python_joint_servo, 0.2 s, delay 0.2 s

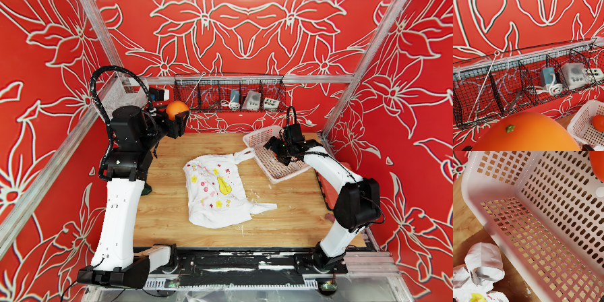R joints 16 101 85 -36 -9 51, 444 -151 184, 55 32 -77, -35 -75 -56, 92. L joints -3 70 94 -30 20 6, 356 233 502, 92 -38 -9, -38 -92 -5, 67. Camera -126 68 875, 64 1 -77, 0 -100 -1
right.servo_j([0.283, 1.763, 1.475, -0.628, -0.154, 0.887])
right.gripper.move(0.092)
left.servo_j([-0.046, 1.224, 1.645, -0.519, 0.341, 0.098])
left.gripper.move(0.067)

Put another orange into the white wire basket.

right.servo_j([0.241, 2.092, 1.841, -0.881, 0.224, 0.638])
left.servo_j([0.214, 1.451, 1.992, -0.773, 0.071, 0.024])
left.gripper.move(0.047)
